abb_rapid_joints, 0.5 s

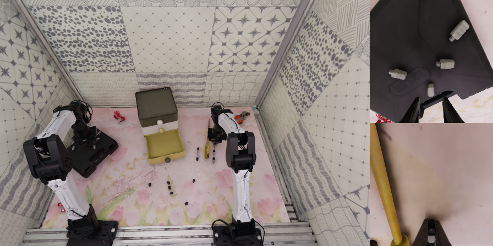R joints 8 138 114 -66 1 14, 459 -240 15, -1 0 -100, -11 -99 0, 11. L joints 16 115 97 -71 -1 -6, 369 410 102, -1 0 -100, 38 -93 0, 31. Camera -91 -79 908, 61 2 -79, 4 -100 1
T_ROB_R: MoveAbsJ [8.3,137.7,113.9,-65.7,0.5,13.8], vmax, fine, tool0;
T_ROB_R: g_MoveTo 10.9;
T_ROB_L: MoveAbsJ [15.7,114.9,96.8,-71.5,-0.9,-6.5], vmax, fine, tool0;
T_ROB_L: g_MoveTo 31.4;

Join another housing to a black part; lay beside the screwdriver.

T_ROB_R: MoveAbsJ [8.4,137.1,114.5,-66.8,0.5,13.8], vmax, fine, tool0;
T_ROB_R: g_MoveTo 25.9;
T_ROB_L: MoveAbsJ [15.7,114.9,96.7,-71.5,-0.9,-6.5], vmax, fine, tool0;
T_ROB_L: g_MoveTo 32.4;
